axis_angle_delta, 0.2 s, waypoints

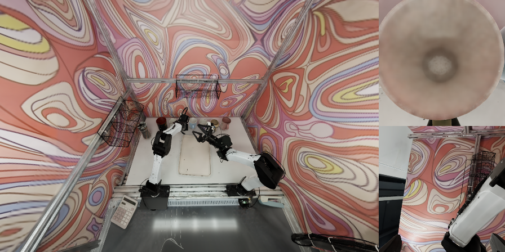R 300 16 358, 43 83 36, 15 32 -93, 92. L 541 124 69, 56 1 -83, 0 -100 -1, 13. Camera -121 71 903, 63 -1 -77, -1 -100 1

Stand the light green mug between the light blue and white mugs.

right position: 0.0 0.0 0.0; rotation: 0.93 0.08 -0.37 0.1; gripper: 9.2
left position: 0.0 -0.1 -0.7; rotation: 0.37 0.91 -0.17 1.0; gripper: 0.1
